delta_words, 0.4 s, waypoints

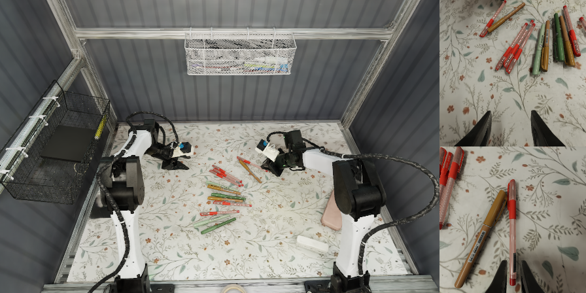R 183 842 603, -55 76 36, 53 -3 85, 17. L -138 787 579, 73 68 7, -7 18 -98, 47. Camera 877, -1 77 64, 100 1 0

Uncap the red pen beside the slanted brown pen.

R right 1 tipaway 0 L right 3 up 1 near 3 tipnear 1 tipright 1 close 1
